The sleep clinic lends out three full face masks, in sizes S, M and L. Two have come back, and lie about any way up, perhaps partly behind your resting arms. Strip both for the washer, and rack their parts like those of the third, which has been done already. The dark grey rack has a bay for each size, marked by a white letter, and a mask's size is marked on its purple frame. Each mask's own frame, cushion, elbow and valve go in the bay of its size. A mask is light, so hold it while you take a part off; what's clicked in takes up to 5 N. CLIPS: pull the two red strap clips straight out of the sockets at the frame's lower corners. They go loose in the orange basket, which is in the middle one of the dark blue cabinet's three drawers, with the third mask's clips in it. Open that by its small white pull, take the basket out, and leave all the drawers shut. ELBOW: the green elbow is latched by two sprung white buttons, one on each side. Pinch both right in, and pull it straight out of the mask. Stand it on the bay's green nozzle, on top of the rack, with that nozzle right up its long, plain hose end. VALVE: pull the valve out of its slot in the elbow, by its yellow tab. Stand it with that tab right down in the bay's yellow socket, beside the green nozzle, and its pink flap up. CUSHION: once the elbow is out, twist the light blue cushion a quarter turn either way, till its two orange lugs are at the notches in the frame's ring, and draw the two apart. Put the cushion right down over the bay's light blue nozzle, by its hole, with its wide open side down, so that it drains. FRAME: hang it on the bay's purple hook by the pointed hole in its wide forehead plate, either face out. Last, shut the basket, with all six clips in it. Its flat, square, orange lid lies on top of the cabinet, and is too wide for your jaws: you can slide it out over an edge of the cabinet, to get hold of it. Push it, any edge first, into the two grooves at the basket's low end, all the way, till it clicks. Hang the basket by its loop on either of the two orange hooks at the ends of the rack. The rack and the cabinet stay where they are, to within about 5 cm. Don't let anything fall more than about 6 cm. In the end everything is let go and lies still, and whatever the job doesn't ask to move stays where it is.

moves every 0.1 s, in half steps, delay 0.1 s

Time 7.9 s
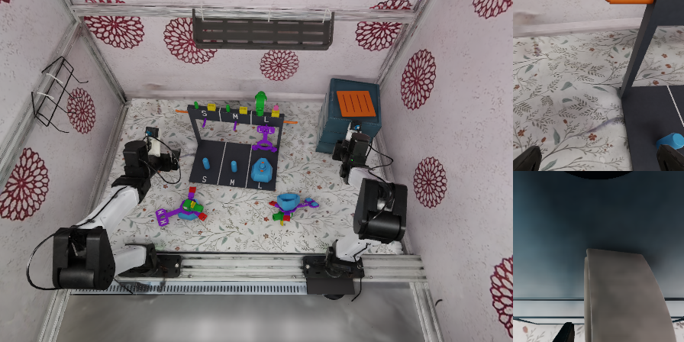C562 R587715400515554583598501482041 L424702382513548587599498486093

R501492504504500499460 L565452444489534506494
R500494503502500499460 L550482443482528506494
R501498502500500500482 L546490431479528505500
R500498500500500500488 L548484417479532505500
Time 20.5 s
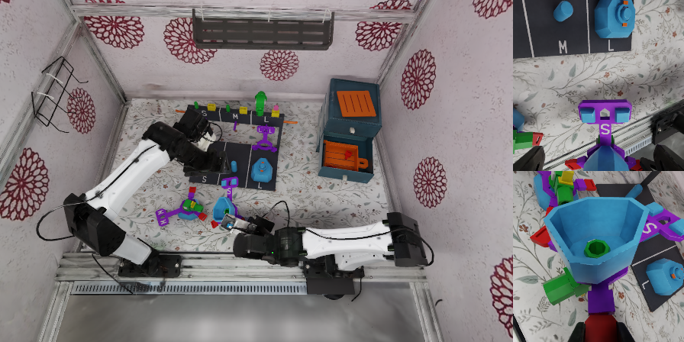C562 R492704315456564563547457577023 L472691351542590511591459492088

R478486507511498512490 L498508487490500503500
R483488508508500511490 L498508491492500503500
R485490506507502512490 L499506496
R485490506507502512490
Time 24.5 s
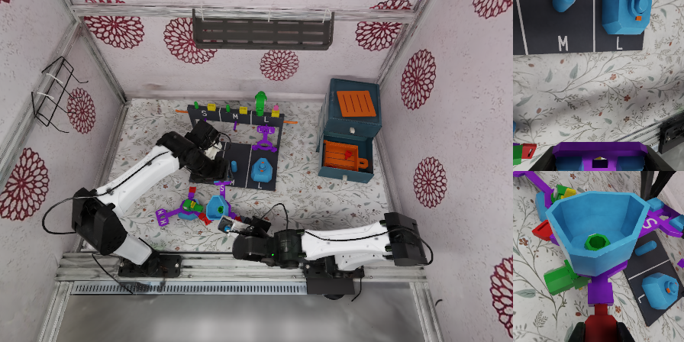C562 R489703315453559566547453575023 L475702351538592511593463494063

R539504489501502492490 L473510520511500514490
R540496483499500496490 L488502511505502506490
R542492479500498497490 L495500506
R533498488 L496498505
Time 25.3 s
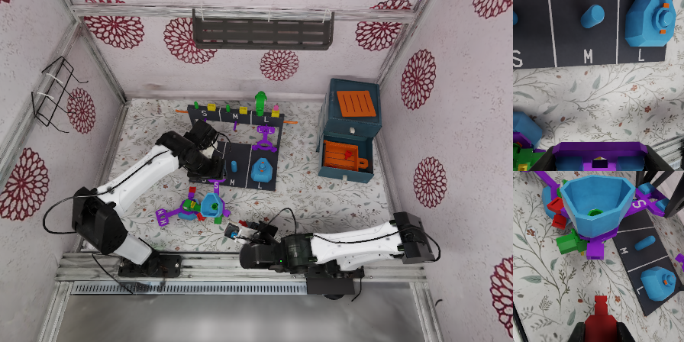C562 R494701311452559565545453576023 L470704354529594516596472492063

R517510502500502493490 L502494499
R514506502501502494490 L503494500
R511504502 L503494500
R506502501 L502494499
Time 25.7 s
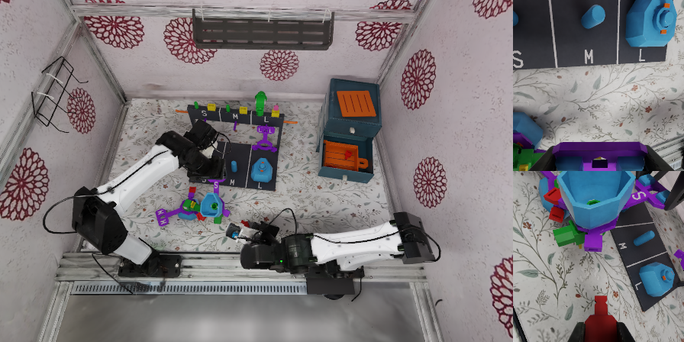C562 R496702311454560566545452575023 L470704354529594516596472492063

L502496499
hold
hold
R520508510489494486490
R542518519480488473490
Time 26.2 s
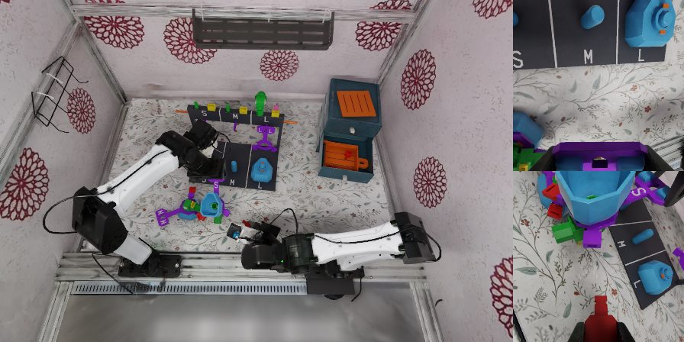C562 R496703311455560566544451575023 L470704354529594516596471492063

R562510544470492470490
R569500556467496472490
R567490560466496478490
R559482556465494483490
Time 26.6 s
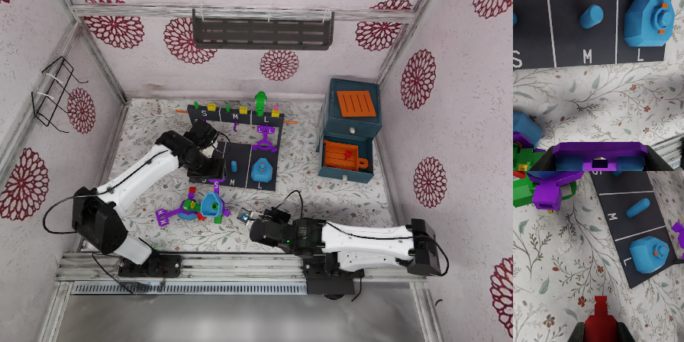C562 R508704322467572561543455578023 L470704354530594516595471492063

R558480551467492489490
R556478548470490493490
R554478549473490497490
R553474551474490499490
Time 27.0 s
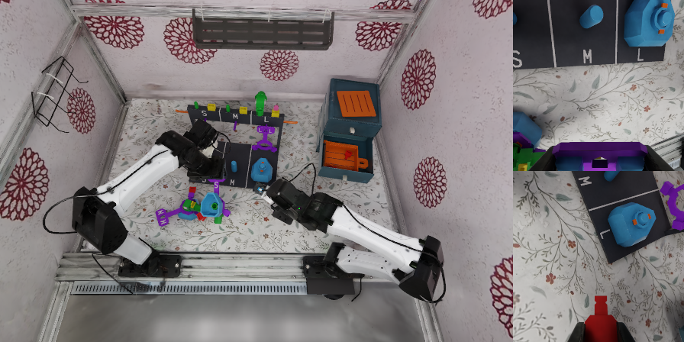C562 R521701335477582552548463579023 L470704354530594516595471492063

R553474558477490502490
R554478562478490504490
R560480565480488507490
R564480567482488509490
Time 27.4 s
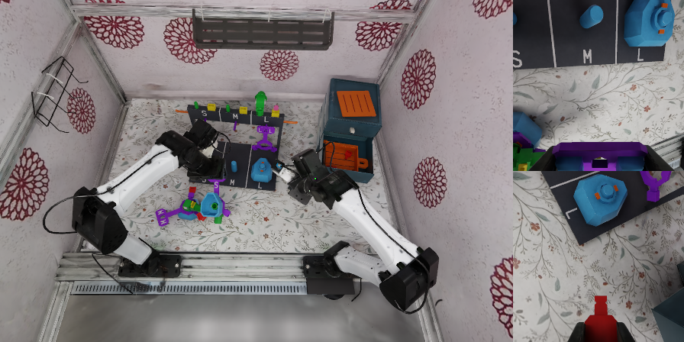C562 R535698348483587546555470578023 L470704354530594516595471492063

R574478572484490512490
R578478579485492514490
R590486580485492516490
R595492581484494519490
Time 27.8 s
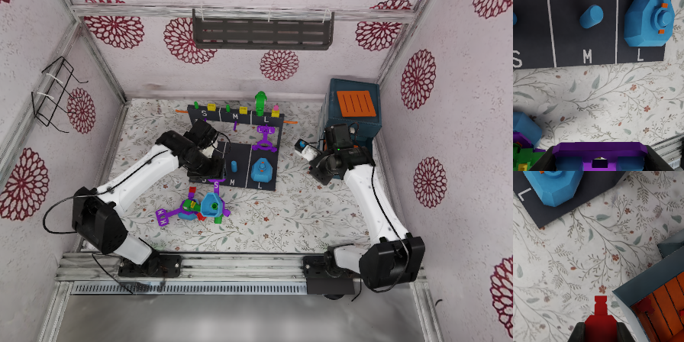C562 R552696361485591539562477576023 L470704354530594516595471492063

R601504589487496522490
R602512597489496523490
R582530591495496521490
R561544582499494518490
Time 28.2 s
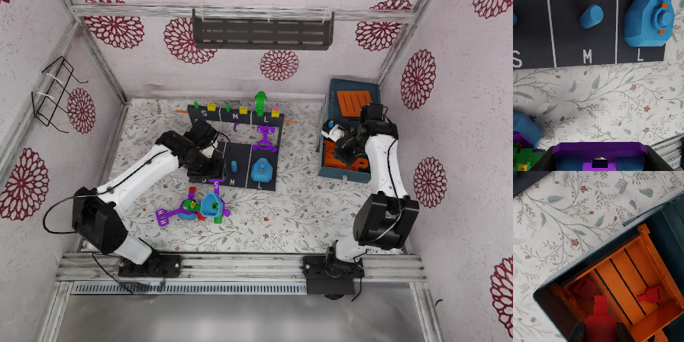C562 R574698377484593533569487571023 L470704354530594516595471492063

R521560555502492516490
R497568542505490514490
R478570521504490515490
R472580506496490515490
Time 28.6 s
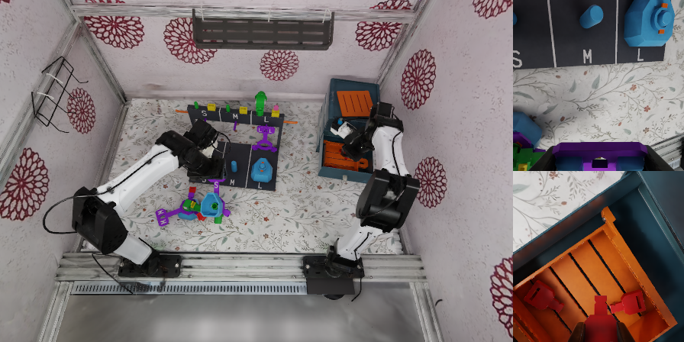C562 R581708384482593531570490571023 L470704354530594516595471492063

R474558505496490515490
R476534511501490514490
R480512513504492512490
R480506510504492512490
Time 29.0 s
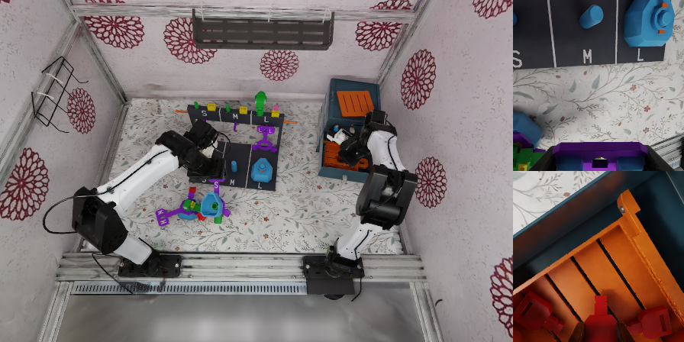C562 R580716383481594528570493572023 L470704354530594516595471492063

R479506505502492513490
R480508503501492514490
R481508502500494513490
R486508501499496508490
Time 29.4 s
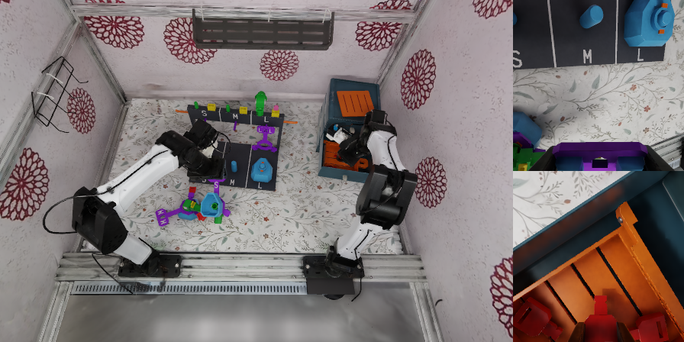C562 R579716384478593529568493573023 L470704354530594516595471492063

R493506500499498506490
hold
hold
hold
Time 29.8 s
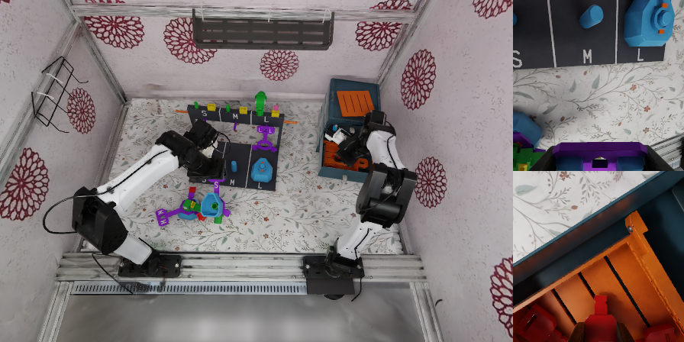C562 R578717384474592529567496574023 L470704354530594516595471492063

hold
hold
R499502488493500500514 L502504496481478492490
R496504478488500501514 L505510494464458485490
R501478472488502501513 L502520496447440479490
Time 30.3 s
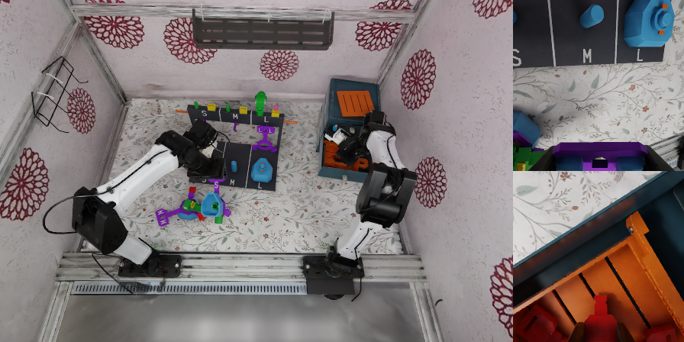C562 R578717384474592528567497574029 L470703354531594515595469497063

R507448472488506501500 L500532500437430479490
R503400498504510495500 L498540501431426481490
R497360522519514488500 L500536500427426482490
R449366515528514487500 L503528500427426482490
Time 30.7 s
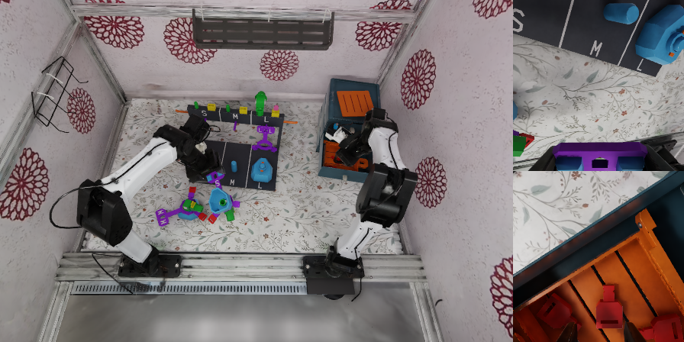C562 R577711383473593525568500573036 L468707356537593503586465536063

R404380499529512486500 L503524500426424480490
R369406475529508489500 L501522502424424482490
R367428469528510491500 L500520500421426481490
R380442462529516496500 L501518502420428482490
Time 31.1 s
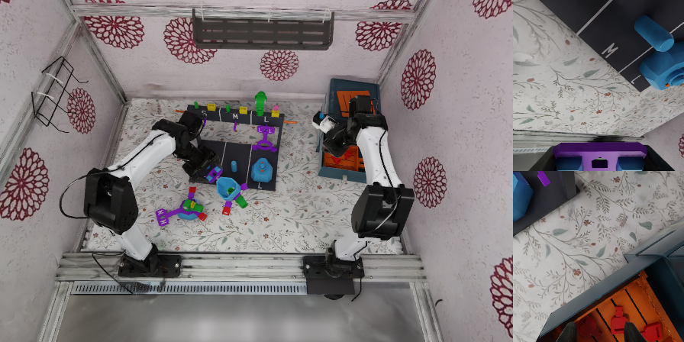C562 R559696382477590537566487574036 L466710359547588491562475574063

R387442465532518499500 L500516500417428482490
R390438459536518505500 L498514504420432482490
R394434454542518509500 L495514506420434482490
R399436448544520515500 L495512504432446486490
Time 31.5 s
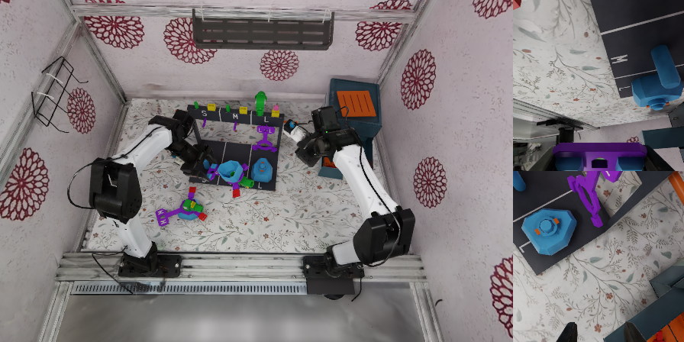C562 R536691372476586545564479574036 L464713362557580483531499595063

R399436445545520521500 L497512500442456486490
R407438449546522528505 L504508489457474489490
R411438451548524534505 L509504486468486491490
R420436460550530540500 L512504483474492492490
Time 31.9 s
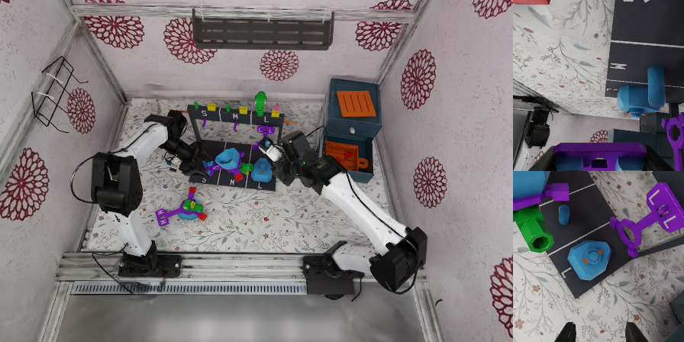C562 R516688357468576556563472573040 L462714365564574481511516598063

R422432466552534543500 L511504482480496493490
R424446472551536542500 L510506483480496493490
R423458473550534540500 L510506483481498494490
R435476483543532531500 L508506484484498495490
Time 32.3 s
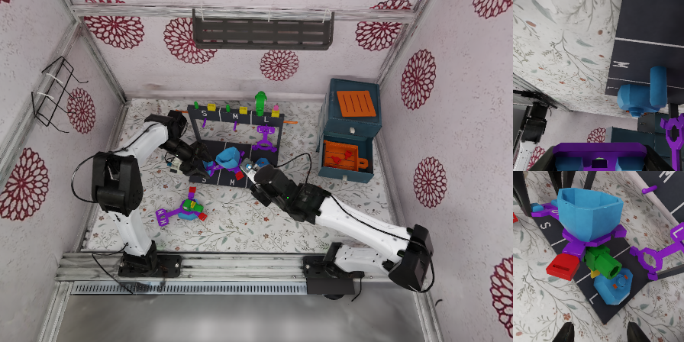C562 R500687344461561569567467567041 L462714364566573479509520598063

R448490494534528522500 L504504489489498496490
R474480512525528521500 L502498493
R495466521520524520500 L502500496
R507454522517522520500 L500502497
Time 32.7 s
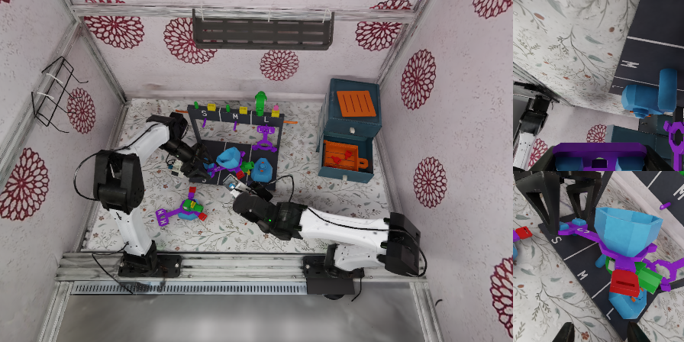C562 R491692339462553576570462561041 L463714363568570476509525596063

R507456520514518519500 L499504498
R508460517512514516500 L499504498
R508464517511514514500 L499504498
R507468512510510513500 L499504498
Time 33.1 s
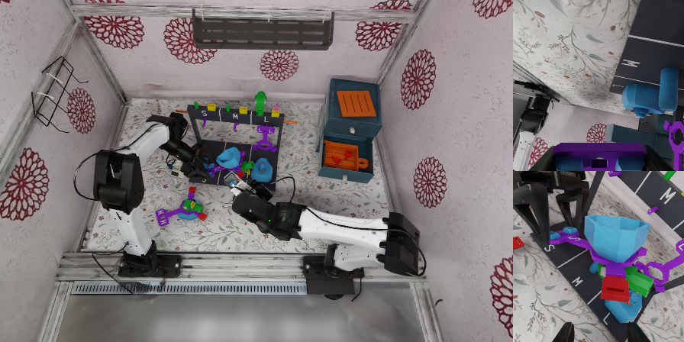C562 R491690341464549580574463556041 L463714363568569476509525596063

R506474508507508510500 L499504498
R505480504505504506500 L499504498
R504488502
R502496499
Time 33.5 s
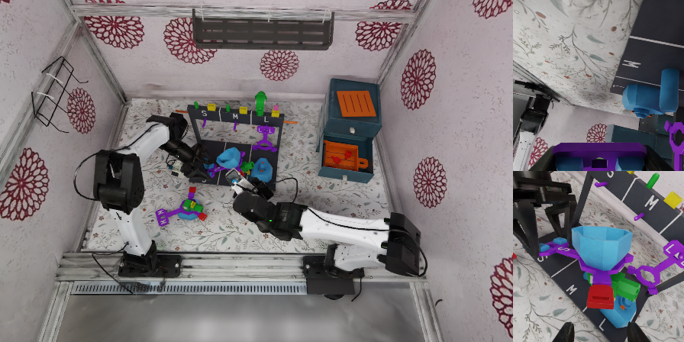C562 R491687342465544583578464552041 L463714363568569476509525596063

R499500498
hold
hold
R485504521503500508500
R471504539508502514500
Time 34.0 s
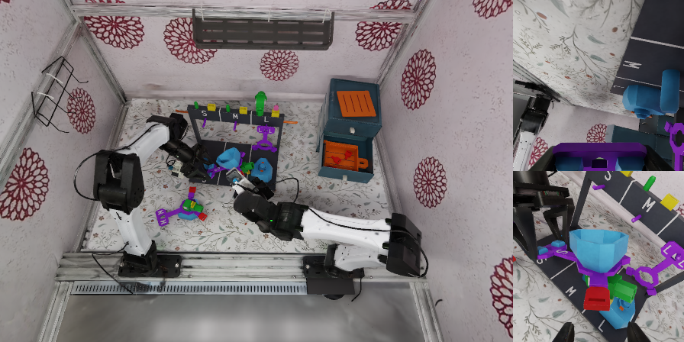C562 R492686342465543583579465551041 L463714362568569475509526596063

R471526549507504510500
R475554551504504499500
R484550532
R486530515
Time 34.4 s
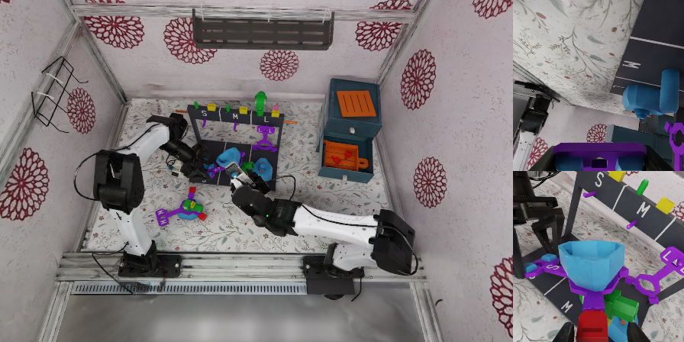C562 R490689349467539586583467546041 L463714363568569476509525596063

R486510505
R488508501
R490512500498494497500
R493514500498494497500
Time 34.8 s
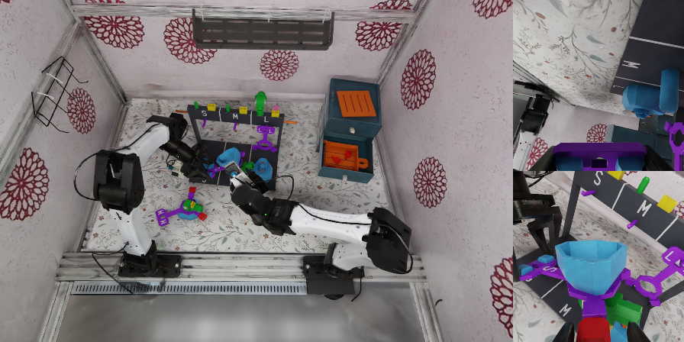C562 R489690350467537587583467545041 L463714363568569476509525596063

R493514500498496497500
R496514501
R497512500498498497460
R500508500499500498460
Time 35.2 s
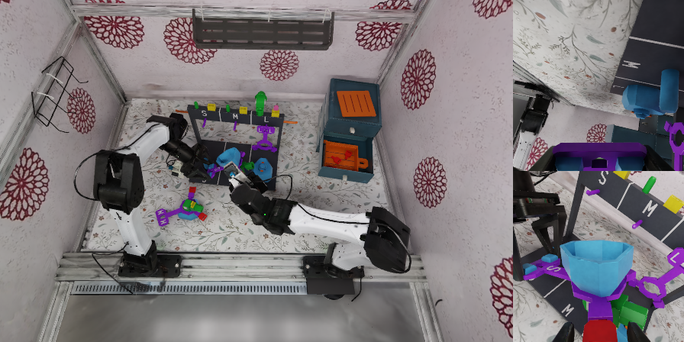C562 R488691350466538586582467547032 L463714363568569476509525596063

R503502500499500498478
R502502499499500498478
R502502499499500498478
R499496496501500502490 L488510511503496508490
R497490492501498502490 L479520523505492514490
R498488491 L473524530505490516490
R500484490 L469528535506488518490
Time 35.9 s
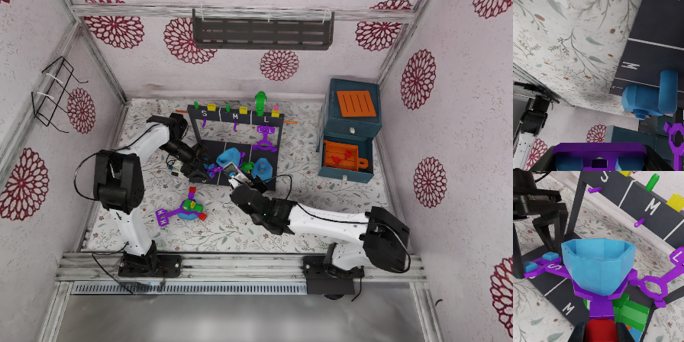C562 R488692350466539585581467548023 L463715363567570476508525597063

R505478484 L473524530504490515490
R512472476 L481518522503494510490
R512462466504500505490 L491510512500496507490
R514454462504502509490 L496504511
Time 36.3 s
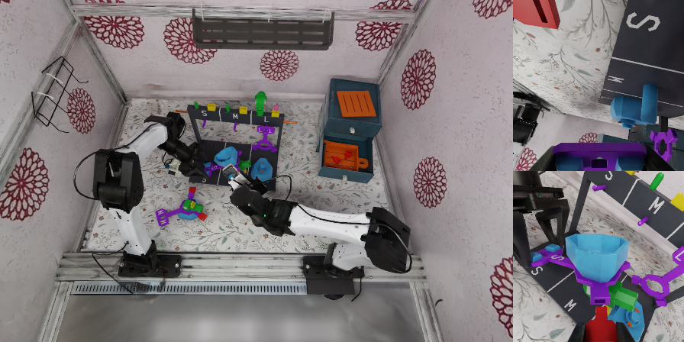C562 R488692348464540585580466550023 L459718366564574480503524597063

R514464475503504508490 L497502510
R513474488504506505490 L497502510
R513480498502506503490 L497500510
R510482497502506503490 L499498508
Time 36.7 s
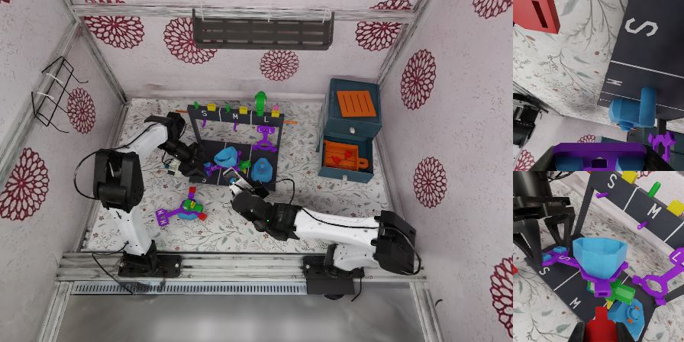C562 R488689345463539584580467550023 L459719366563575480502525597063

R509480498504506505490 L500496507
R509478498502506506490 L499496506
R506478498502504506490
R503480498502502506490
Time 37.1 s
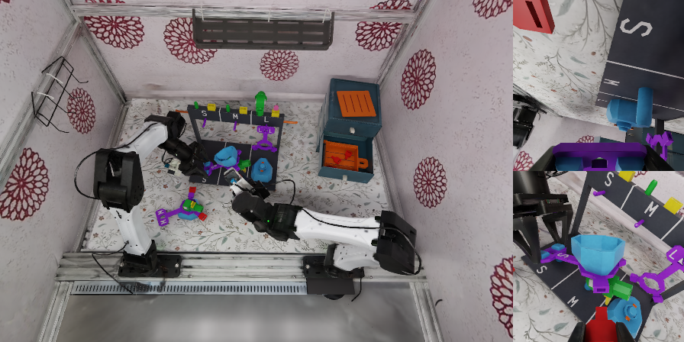C562 R489689344464539585581467549023 L459718367563575481501524597063

R500484500
R497490500
R496494501
R496494501
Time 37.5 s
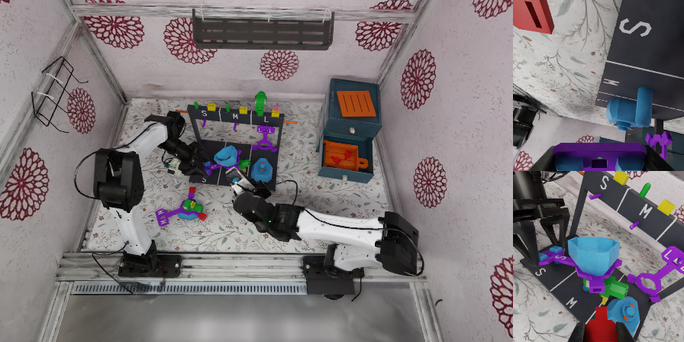C562 R490687344464537586582468548023 L459718367563575481501524597063

R497496500
hold
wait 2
R513518508489486486490
R526538515479472471490
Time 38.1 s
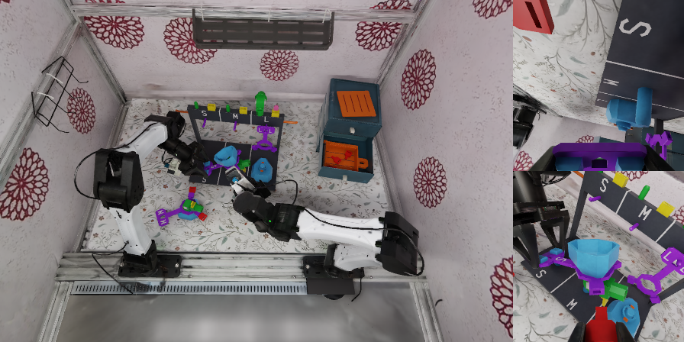C562 R489686344464537585581468548023 L459718367563575481501524597063

R559540539471470467490
R582538556468472467490
R593534555466474471490
R595534547463472473490
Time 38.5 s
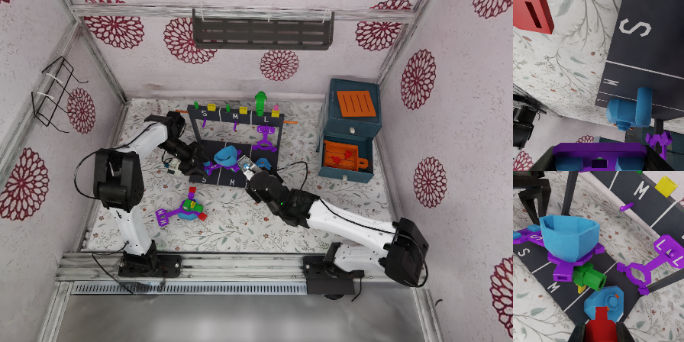C562 R501689354466551579576465555023 L459718367563575481501524597063

R595534537462470479490
R597536530460470483490
R597532523460470487490
R596532518461470491490
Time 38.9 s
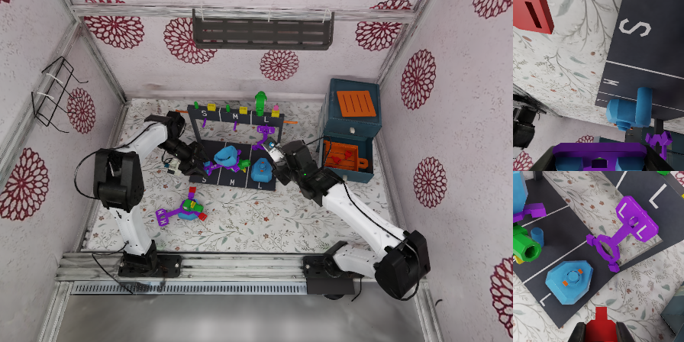C562 R521691366470565570572468561023 L459718367563575481501524597063

R599536519460470497490
R602540517458472501490
R608536517459472505490
R610532518463474510490
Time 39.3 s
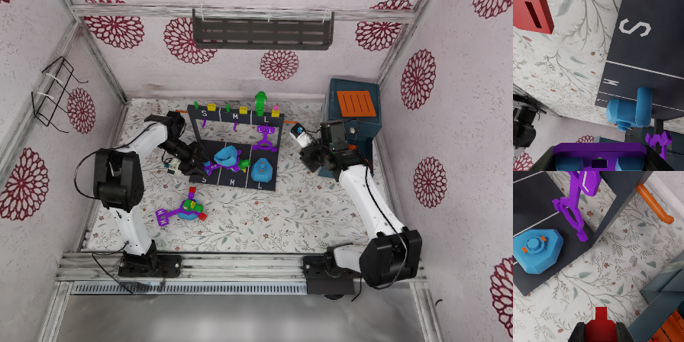C562 R543692375471576558570476567023 L459718367563575481501524597063

R621530525471478514490
R625532531476484518490
R606544536483486518490
R583554538490488517490
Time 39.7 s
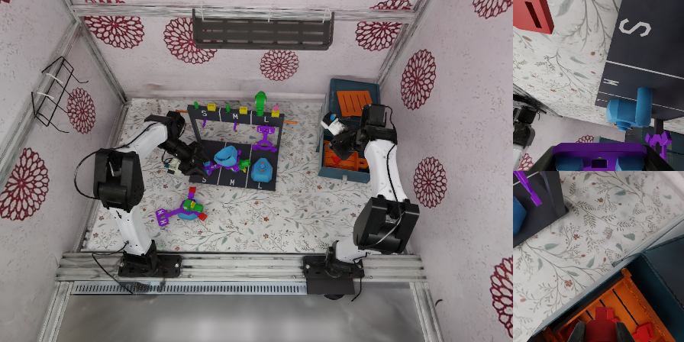C562 R569694384470581550572485568023 L459718367563575481501524597063

R533576521492486516490
R496590511492486516490
R470594497492486516490
R462602486488488517490
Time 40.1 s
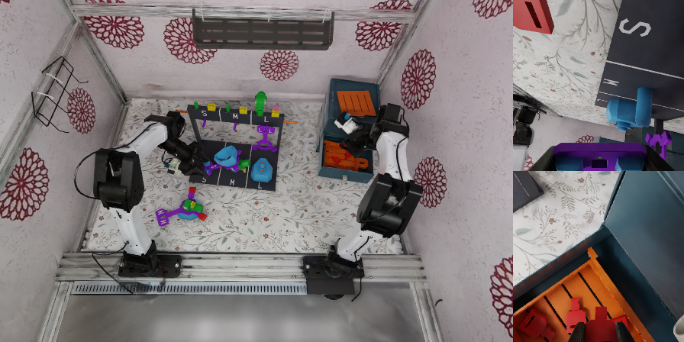C562 R579703389468582547572488569023 L459718367563575481501524597063

R465580486488490517490
R473552490491492514490
R480530493495492514490
R479524488495494514490
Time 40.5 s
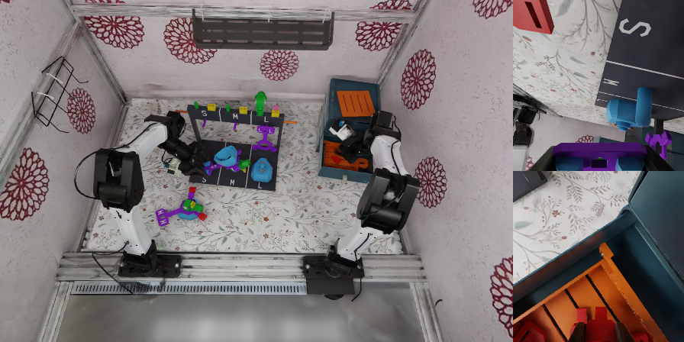C562 R577711389467583544571491570023 L459718367563575481501524597063

R478526487492494513490
R478526484491494514490
R481524484492494513490
R485520486493494510490
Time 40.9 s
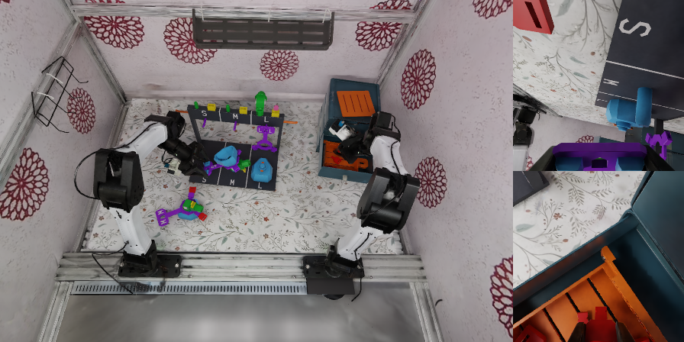C562 R576712389464582544570493571023 L459718367563575481501524597063

R490512490495496506490
R496504495
hold
hold
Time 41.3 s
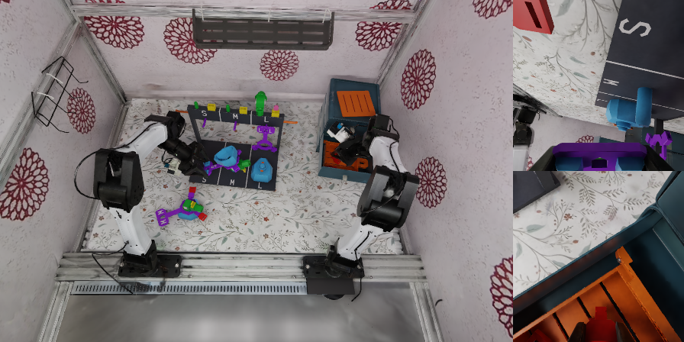C562 R574714388460582541569497573023 L459718367563575481501524597063

hold
hold
hold
hold
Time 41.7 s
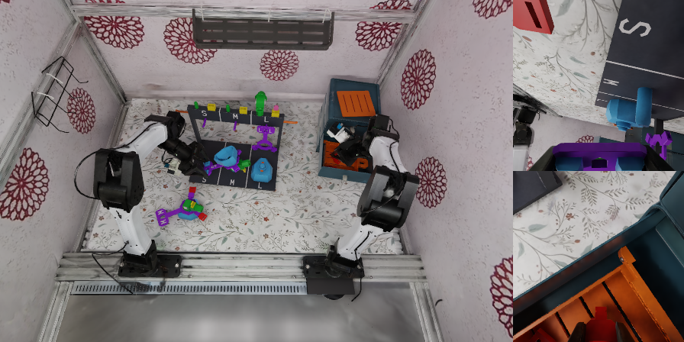C562 R574714387459582541568498573023 L459718367563575481501524597063

hold
R503498500502502499514
R503498500502502499514
R501498502502502499512
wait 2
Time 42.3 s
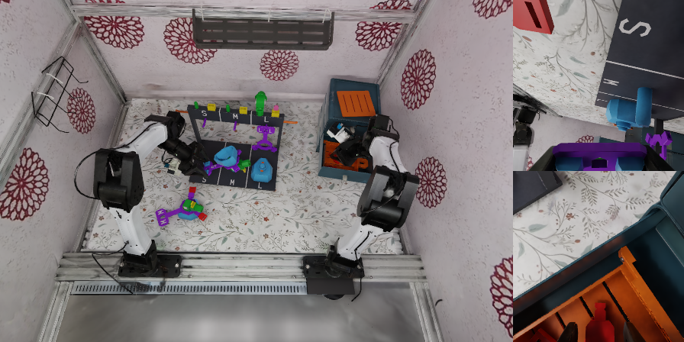C562 R574714387459582541568498573035 L459718367563575481501524597063

hold
R502474483494500502500 L502500509509502498490
R503446468488500504500 L502502516516506498490
R489400476500498503500 L511492512535518497490
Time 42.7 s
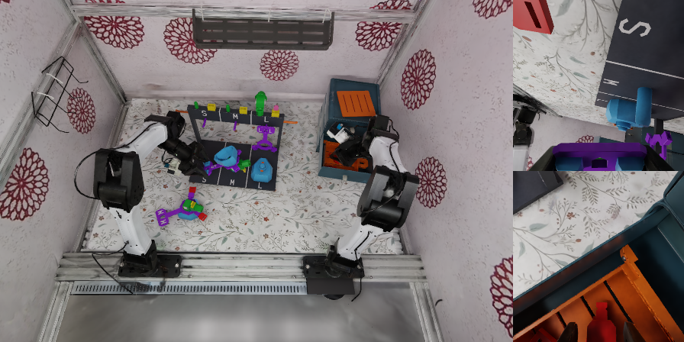C562 R574714386459582539568499573035 L459718368563576481501523597063

R478360494518494501500 L522484503554528495490
R440372490525486504500 L531468485572538494490
R407398479525482507500 L539452471587546493490
R380436462518474511500 L541442472596550491490
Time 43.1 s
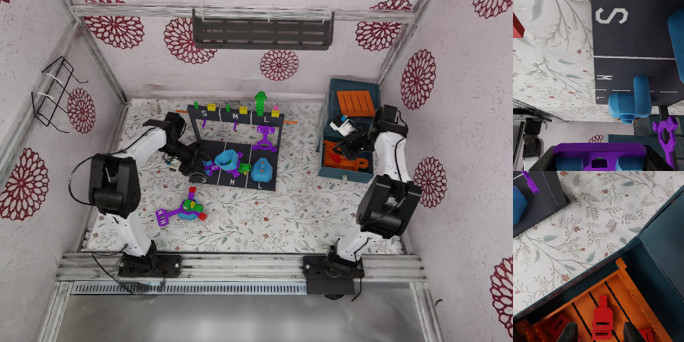C562 R571698385459580544567494574035 L461717366563577490513502599063

R373460450512474513500 L536442478600550490490
R403470460511480514507 L530448483602548489490
R425466476512486513507 L528448487603548491490
R427464475515486514500 L529444489606546491490
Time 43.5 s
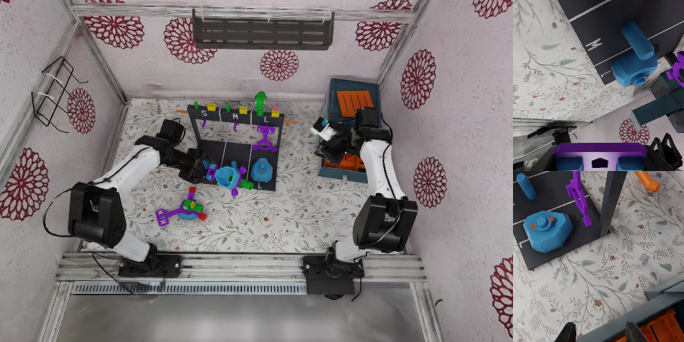C562 R553694378449576541556493583040 L465708359567574507534460585063

R417464465518482514500 L532438489607546490490
R409464451516478515500 L532436486610544491490
R414460452516478515500 L531432485612544489490
R427462459516482515500 L532430483612544489490
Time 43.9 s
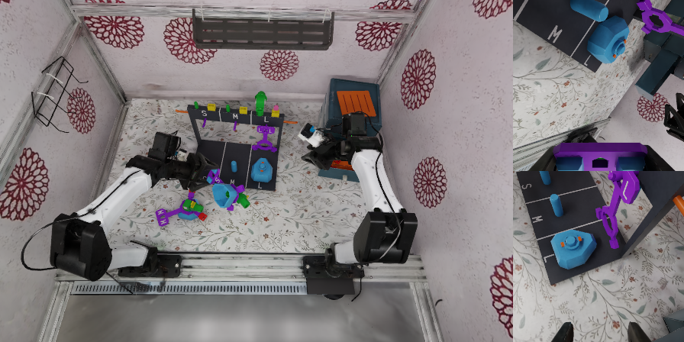C562 R541691371442571539548491587042 L468701354573564523547428550063

R435466463515484516500 L532424483613544488490
R430470450515482516500 L535422479613544488490
R422470436513478518500 L535420474616542489490
R429468438513478518506 L536418468618542487490
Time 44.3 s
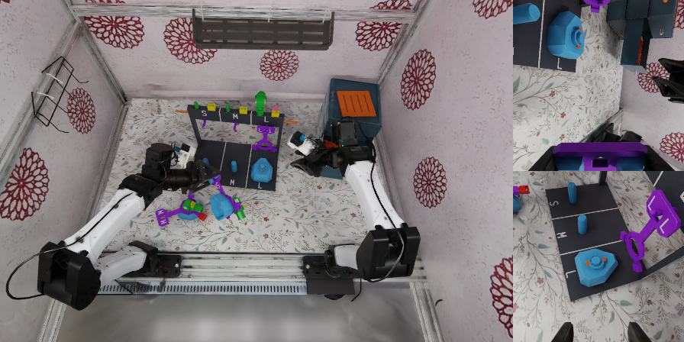C562 R530689363434566536540489591042 L471693349581548533550413503063

R441466451513482518506 L535416464618540487490
R446470448512480519500 L535414459619538486490
R440476433512476519500 L534414455622538487490
R438476424512474519500 L533414451622536484490
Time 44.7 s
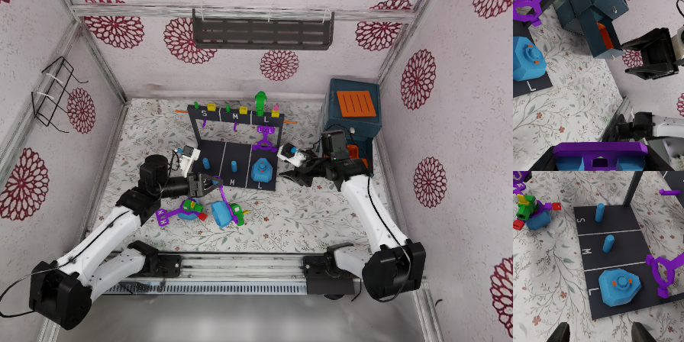C562 R521687353426560531530488595048 L476686341590529534542422454063

R445472426512476519500 L532414446624534483490
R452470436511478522500 L532414439625534480490
R455470439509478523500 L528414434625532477490
R454478417508472524500 L526420428618530475490
